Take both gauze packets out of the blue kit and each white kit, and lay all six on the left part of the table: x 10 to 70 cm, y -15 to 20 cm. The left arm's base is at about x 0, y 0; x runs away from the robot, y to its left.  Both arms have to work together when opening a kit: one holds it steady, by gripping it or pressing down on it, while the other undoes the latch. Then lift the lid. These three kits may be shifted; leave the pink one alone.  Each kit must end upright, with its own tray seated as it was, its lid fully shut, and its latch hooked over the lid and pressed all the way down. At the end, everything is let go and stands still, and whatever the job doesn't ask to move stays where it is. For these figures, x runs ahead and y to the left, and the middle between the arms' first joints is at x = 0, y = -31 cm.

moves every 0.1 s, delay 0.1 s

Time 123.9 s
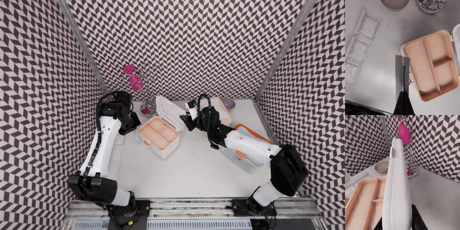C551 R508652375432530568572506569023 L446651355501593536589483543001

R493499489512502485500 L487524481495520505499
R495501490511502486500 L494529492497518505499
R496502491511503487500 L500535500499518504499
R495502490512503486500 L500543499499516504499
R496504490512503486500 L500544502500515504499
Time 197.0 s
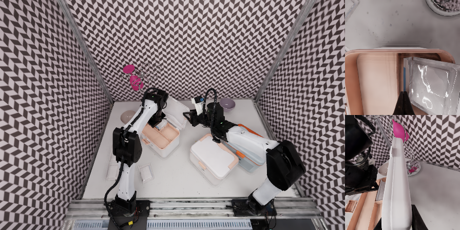C551 R514654382428530562569530566023 L467679382482596519569499572001

hold
L499487499502500498499
L499473499504500496499
L497456497508500492499
L497440496512501488499
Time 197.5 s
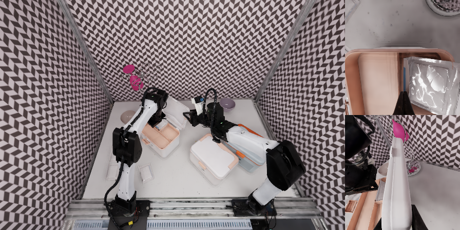C551 R514654382428530562569530566023 L467677382482596520569498572001

L495431492515501484499
L493429492517501483499
L495451494511501487499
L499474498506502492499
L503493502502503496499
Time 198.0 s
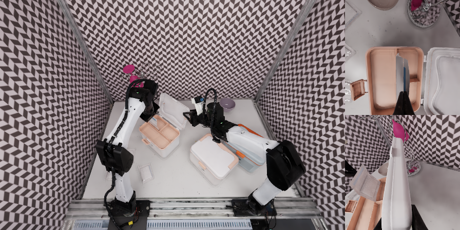C551 R514654382428530562569530566023 L465654379496593537566475571001

L502501502500503497499
L501501502500502498499
L501501502
L500501502
L500501502
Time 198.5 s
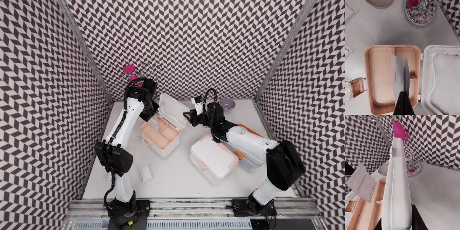C551 R514654382428530562569530566023 L466653379499593537566473570001

L500501502
hold
hold
hold
hold
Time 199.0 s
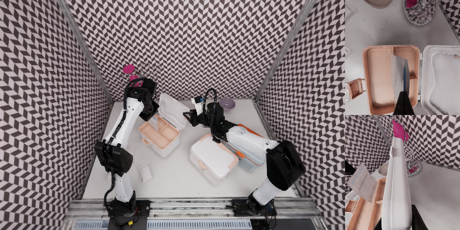C551 R514654382428530562569530566023 L466653379500593537567472569001

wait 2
L493499486499505502499
L487499472499510504499
L482496462499514505499
R497498496504501496500 L482489459501516505499
R493496493508501492500 L483488461503518504499
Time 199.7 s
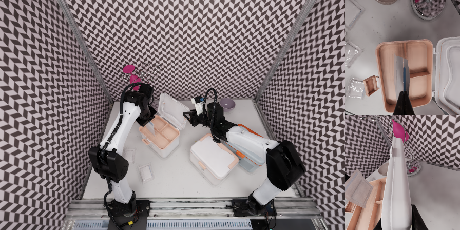C551 R514654382428530562569530566023 L462655370499594534573477565001

R491494490512501489500 L484493462501518505499
R490494488514500486500 L484496462500519506499
R491495489515501485500 L484497462500519506499
R491495489515501484500 L484499460499519506499
R491497489516501483500 L483503459498519506499
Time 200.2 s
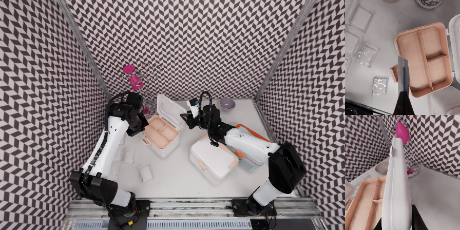C551 R509652378432531566572513568023 L454653354501593536586481548001

R491498489516501483500 L484508459498520506499
R493499490515501484500 L486511464497518506499
R494500490515501484500 L489519468497517505500
R494502490515502483500 L490526473498516505499
R495503491514502484500 L491530476498515504499
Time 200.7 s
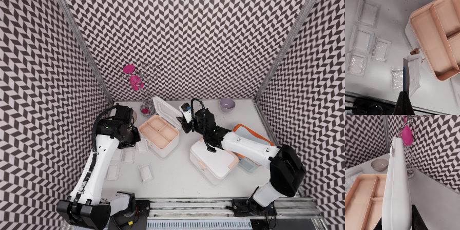C551 R504651373436530571572489569023 L448657338501594534595488530001

R495504491515502484500 L493531481500514504499
R496505492515502484500 L494531487502513503499
R495505491515502484500 L494534488502513503499
R498505495511502487500 L496522495502510502499
R498506496512502487500 L497522496503510502499
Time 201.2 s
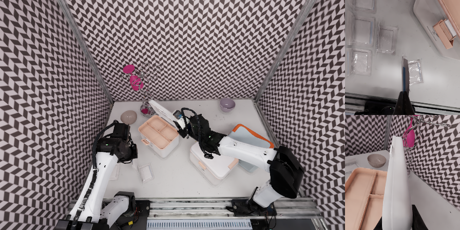C551 R500651368441529575568467566023 L443672327500596529598494517001

R497507496513502486500 L497525495504510502499
R495508495515502485500 L494534488502511502499
R497507498512502488500 L496523492502509501499
R495509498513503486500 L490519498503508501499
R493512497516503484500 L483520501503508501499
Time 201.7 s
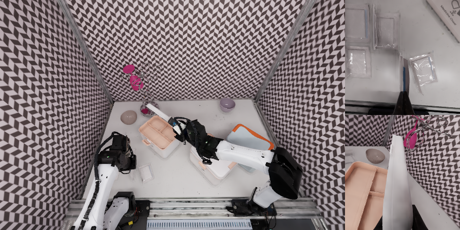C551 R497652364444527578562451561023 L441684321501596529600497507001

R494512498515503485500 L483519500502507501499
R494514498516503484500 L479517502502507500499
R494517498517504482500 L475516504502507500499
R496516500515504484500 L478512506502506499499
R496518499516504483524 L481517507503508499499
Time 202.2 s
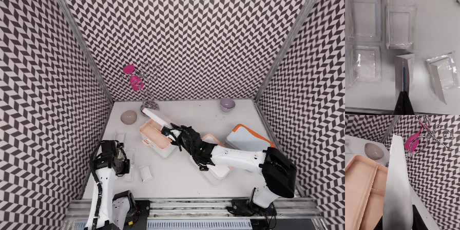C551 R493655360447522582552432552023 L430692319499595530600499508001

R495521498517504482524 L483522508503508499499
R495525496513500479515 L483531506503506499499
R495525493509497476500 L485533508503506500499
R497525493505494475500 L492521511504506500523
R498528492502493473500 L496508512505505500523
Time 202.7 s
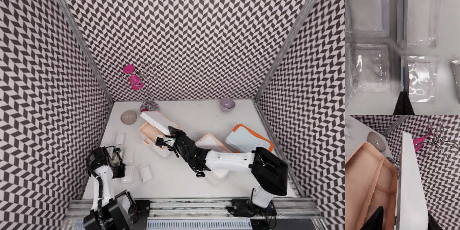C551 R489661357449521584533415541046 L423704318501596527600497505004

R498530491500492474500 L500487510505504500520
R497528491499492476500 L502470507504503499505
R496523492499493479500 L503459506504503498500
R500519489500493482500 L507458510508505496500
R505518485501494484500 L514466509509508494500
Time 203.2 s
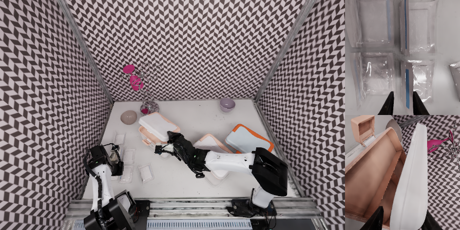C551 R489669354450534580505409542046 L421697322500594533600500501026

R512516480501495487500 L522478510512512491508
R518513477501496489500 L525481514515514490508
R520500482496499495490 L526483519518516490508
R519488489492502500490 L527486521520517489500
R514477500486505503476 L528489522522518489506
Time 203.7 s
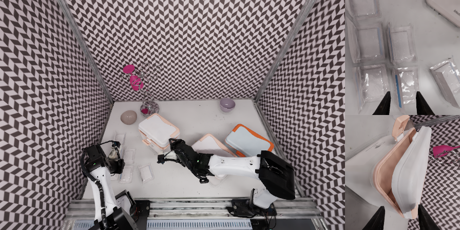C551 R493673346450542576490410543040 L427690325511588546599494488036

R510473507480507505482 L527489523523518489505
R501474517478503503482 L527487524524519490507
R500483524478499500491 L526484526525519490500
R493501528479491494494 L526483525525519490506
R485519530480484489500 L526483524525518490500
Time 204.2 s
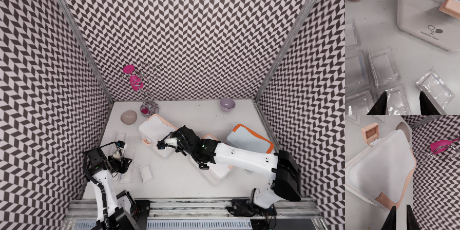C551 R493657352449551569498419558011 L435689331531573561594488467046

R486529519483485488500 L520485519520514492500
R487529515486483488500 L521485519520515492500
R487524514487482489500 L522483520521516492500
R489523510491485492500 L526484521523518491508
R496529503493490494500 L528483521525519490508
